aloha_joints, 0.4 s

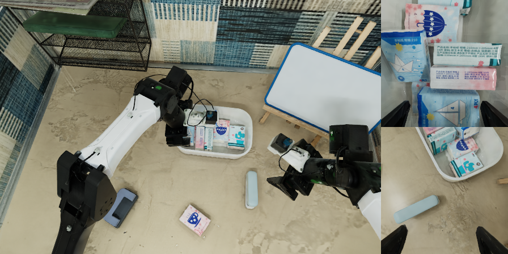R joints 1 88 67 -48 -29 -53, 340 -219 134, 29 49 -82, 86 -51 0, 91. L joints -26 142 134 -69 16 63, 460 34 61, 5 -35 -94, -100 -1 -5, 89. Camera 145 -3 762, 42 4 -91, 8 -100 -1
[-0.448, 2.478, 2.332, -1.197, 0.287, 1.096, 0.95, 0.026, 1.529, 1.165, -0.831, -0.507, -0.931, 0.98]

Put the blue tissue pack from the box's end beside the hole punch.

[-0.449, 2.533, 2.380, -1.191, 0.274, 1.080, 0.94, 0.026, 1.529, 1.165, -0.835, -0.507, -0.931, 0.99]
